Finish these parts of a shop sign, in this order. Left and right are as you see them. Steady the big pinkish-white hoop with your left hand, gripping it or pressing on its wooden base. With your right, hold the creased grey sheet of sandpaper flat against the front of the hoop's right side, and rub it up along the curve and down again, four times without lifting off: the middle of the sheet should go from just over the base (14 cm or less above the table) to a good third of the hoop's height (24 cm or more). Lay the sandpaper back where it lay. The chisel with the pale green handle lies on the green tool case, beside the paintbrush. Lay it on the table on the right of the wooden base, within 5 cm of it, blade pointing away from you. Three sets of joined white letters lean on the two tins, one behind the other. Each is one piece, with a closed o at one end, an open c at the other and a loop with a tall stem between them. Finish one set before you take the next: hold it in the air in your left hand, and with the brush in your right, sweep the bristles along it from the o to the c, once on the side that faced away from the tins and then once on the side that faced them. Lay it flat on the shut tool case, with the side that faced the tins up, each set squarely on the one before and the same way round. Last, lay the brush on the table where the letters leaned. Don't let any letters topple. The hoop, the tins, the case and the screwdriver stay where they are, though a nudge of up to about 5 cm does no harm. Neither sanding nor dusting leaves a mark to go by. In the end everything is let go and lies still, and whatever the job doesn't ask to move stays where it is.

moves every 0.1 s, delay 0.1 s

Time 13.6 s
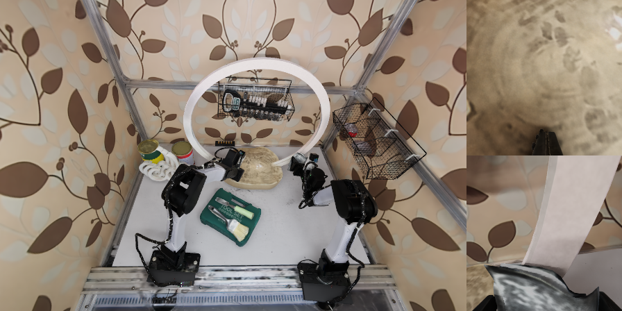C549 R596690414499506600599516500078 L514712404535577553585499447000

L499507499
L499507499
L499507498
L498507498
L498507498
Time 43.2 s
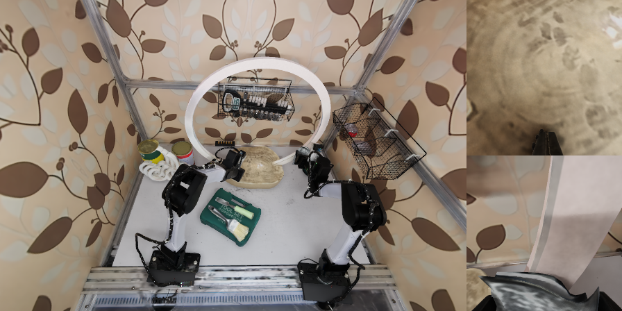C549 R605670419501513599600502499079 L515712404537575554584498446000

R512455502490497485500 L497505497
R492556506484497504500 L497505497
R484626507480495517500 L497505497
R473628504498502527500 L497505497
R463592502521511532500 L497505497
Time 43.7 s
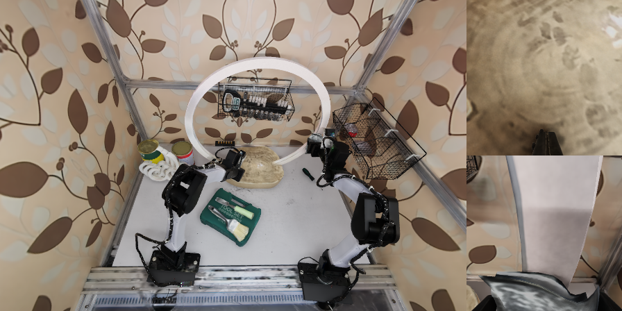C549 R607673419499519598600502501079 L515712404537575554584498446000

R472539506524510519500 L497505497
R493493511522507506500 L497505497
R516452503506497490500 L497505497
R528423496494490478500 L497505497
R528408494488489475500 L497505497
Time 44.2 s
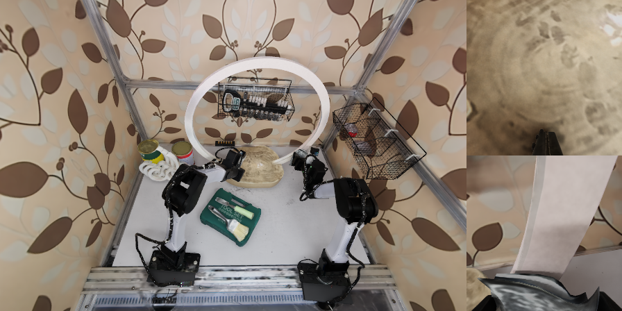C549 R601685420503512599599511496079 L515712404537575555584498446000

R524413493484491476500 L497505497
R508489499482494488500 L497505497
R498565507479496501500 L497505497
R488617507487501517500 L497505497
R478622505500507528500 L497505497
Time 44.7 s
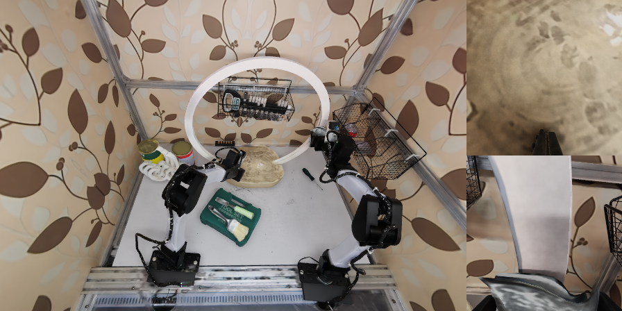C549 R609660421500515599600495501079 L515712404537575555584498446000

R463591503512507527500 L497505497
R458552505521507523500 L497505497
R493484507523505505500 L497505497
R524442506518503489500 L497505497
R530422498499493478500 L497505497
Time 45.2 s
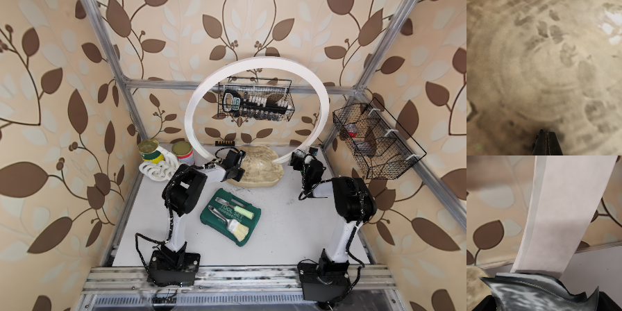C549 R598690421502513599599513496079 L515712404536575555584498446000

R532403492486487472500 L497505497
R528409497489492477500 L497505497
R512449502489496484500 L497505497
R492555505483496502500 L497505497
R484629507480495517500 L497505497
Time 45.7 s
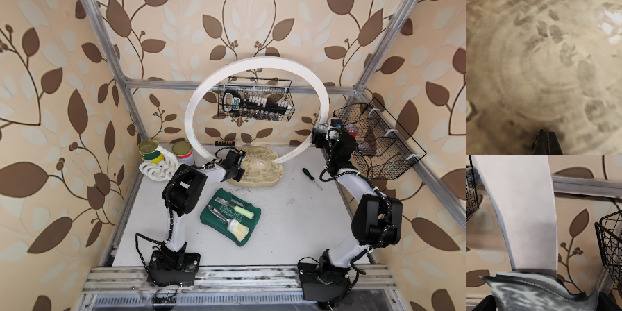C549 R610645422502505600600490498079 L515712404537575555584498446000

R471631504498502528500 L497505497
R461593501521511533500 L497505497
R472532506525510518500 L497505497
R494488511523506503500 L497505497
R517449503507497489500 L497505497
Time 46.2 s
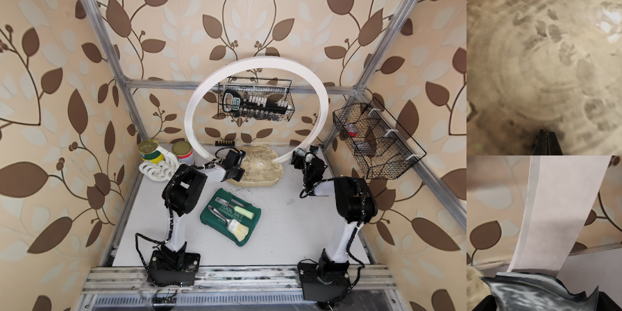C549 R600689423504512599599514494079 L515712404536575555584498446000

R530418497496491479500 L497505497
R529405496489490476500 L497505497
R523411495485491475500 L497505497
R507487500484494488500 L497505497
R497565507481495501500 L497505497
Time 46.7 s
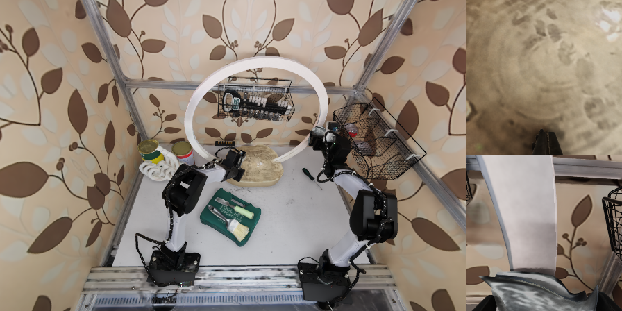C549 R610643423502503600600490499079 L515712404536575555584498446000

R487620508488502518500 L497505497
R477626506499508529500 L497505497
R464594503509507527500 L497505497
R458567504512503520500 L497505497
R463563497502495509500 L497505497
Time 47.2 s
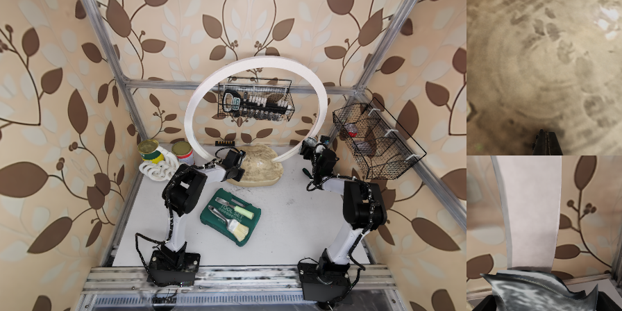C549 R608672425511498599598515489079 L515712404536576555584498446000

R469561488494490500500 L497505497
R473553487489488497500 L497505497
R493523492497494497500 L497505497
R498507497501497498500 L497505497
R501508497 L497505497
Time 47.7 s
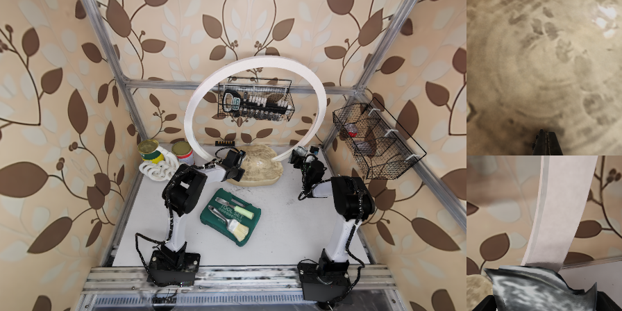C549 R598686422501504600599516498079 L515712404536576555584498447000

R502511497 L497505497
R502512497 L498505497
R502513498 L498505497
R502512499 L498505497
R501508499 L497505497
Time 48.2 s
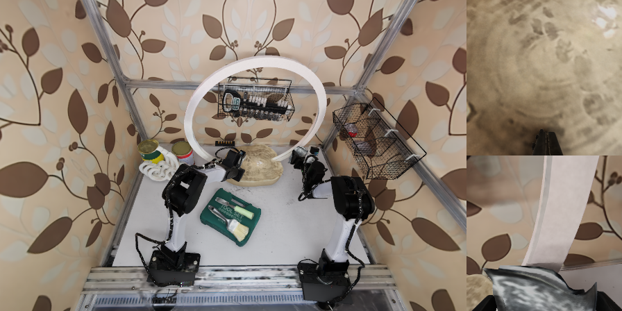C549 R598687422500503600599515500079 L515712404536576555584498447000

R501503499 L497505497
L497505497
L497505497
L498505497
R496505498496494495500 L497505496
R492511495492488491500 L497506495497500502500
R495513487488486483500 L495506493496500503500
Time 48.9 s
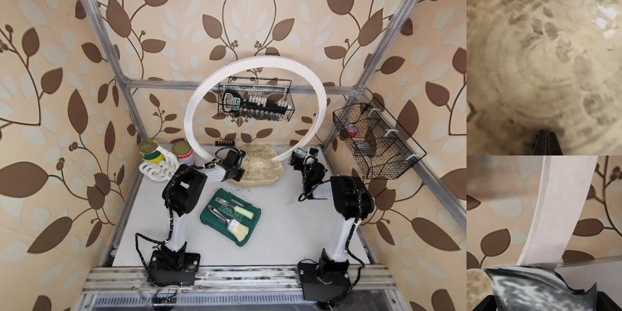C549 R598689421496506600599511503079 L515712404536576555584498447000

R497512479485485477500 L493506491495500503500
R490506469484484470500 L491497488494499503500
R481504463484482466500 L489489485493498503500
R474511458482480464500 L485475482492493500514
R469520454480478463500 L481462480492489497506
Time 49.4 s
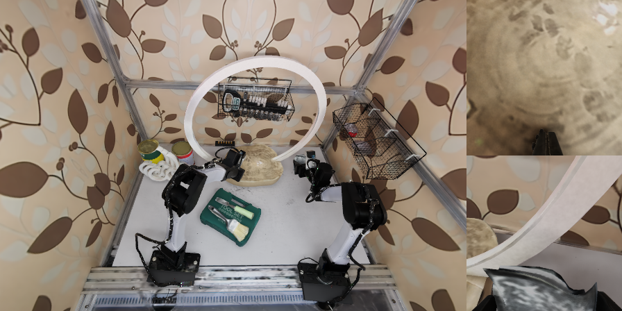C549 R597692411486526596596479520079 L514712402534579551585497448003

R467526452479476463500 L472452477492480492506
R468527449479474463500 L466443478494473487500
R471527447480473464500 L460435480498466481512
R472527445480471465500 L455431484502460478510
R473527444480470467500 L453435487503458477514
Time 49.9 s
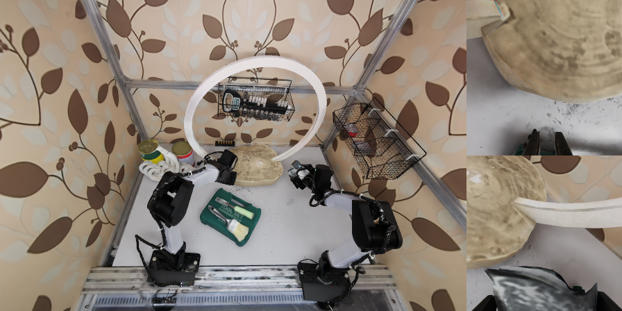C549 R586698394477552582568448552079 L498704386523588542596485478016

R474527443479469468500 L454440488503457477509
R477525442479468469500 L455444492503458478513
R479522442480467470500 L454447494503459478509
R481516445482466472500 L456449501505462480513
R482513447483466473500 L458451506506466482509
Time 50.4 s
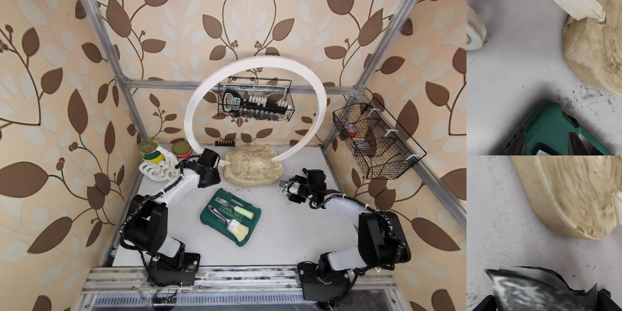C549 R576708375473577557519446582079 L478693377515588545590469531037

R483511448483465474500 L471455510509475485508
R485510448483465475500 L482456515511483488500
R486509449483464476500 L495455517515491490500
R487510450483463476500 L501455519517495492500
R487512451483462477500 L504457519517498493500
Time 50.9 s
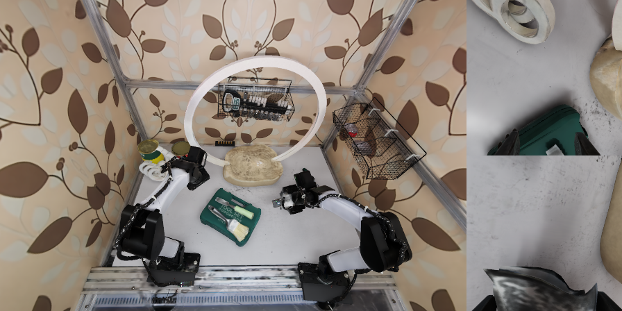C549 R569712361476590535472459587079 L468692375509590542578468553044

R488513452483462477500 L504457520517498493500
R488513453483462478500 L505457520518499493500
R487512456484462479500 L505457521518499493500
R485511461487464481500 L504462519517499494500
R483512464488465482500 L504472516513500496500
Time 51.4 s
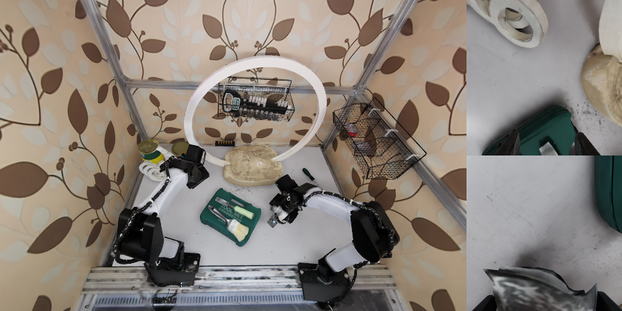C549 R559719346489599511423484562079 L468685377512586549576460551044

R487513470491472486500 L503486511508500498500
R491513476492478488500 L502496507503500499500
R501513481493487490500 L501499504
R505512485494492492500
R507508488495496494500
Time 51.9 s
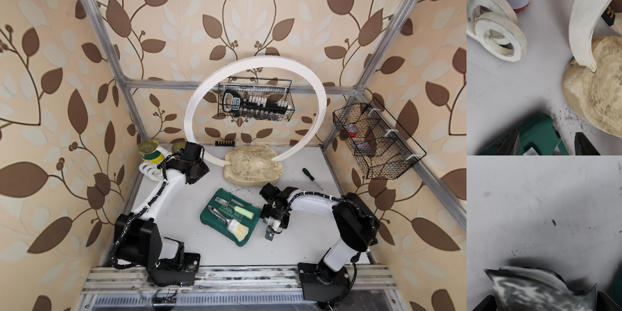C549 R553725339498600503408497540079 L469681380514582555575455548044

R508505488496497494500 L500502500
R509504487496498494500 L500502500
R510503486495498494500 L500502500
R510502486495499494500
R510501486495499494500
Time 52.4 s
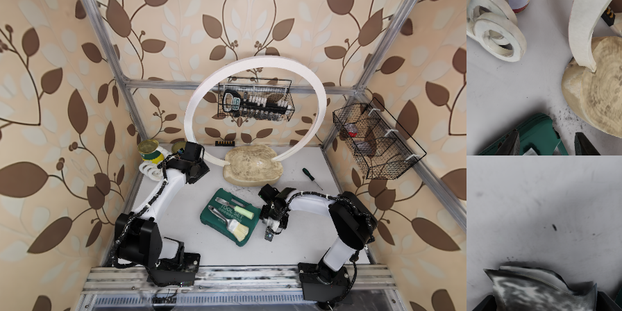C549 R553727339498600504408496539079 L469681380514582555575455548044

R510501486495499494500
R510501486495499494500
R510501486495499495500
R509501488495499495500
R507500491496500496500
R506500492497500497500
